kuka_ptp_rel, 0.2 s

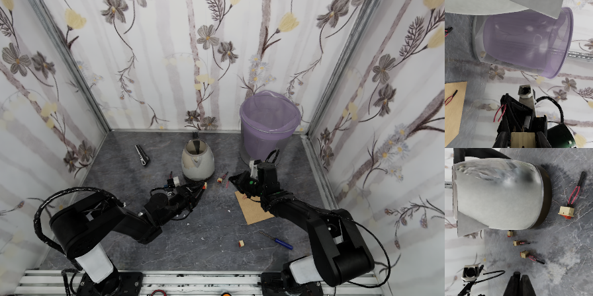R joints 17 83 36 16 -30 62, 344 -106 140, 55 70 -46, -13 -47 -87, 5. L joints -42 100 23 76 3 -99, 301 11 158, 69 -73 -3, 14 8 99, 21. Camera -114 -52 864, 65 -2 -76, 0 -100 2

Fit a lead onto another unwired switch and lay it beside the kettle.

R: PTP_REL {A1 2.09, A2 9.96, A3 2.14, A4 13.58, A5 -2.38, A6 7.72}
R: GRIP(0.0)
L: PTP_REL {A1 -0.06, A2 0.07, A3 -0.02, A4 0.11, A5 -0.13, A6 -0.40}
L: GRIP(0.0)
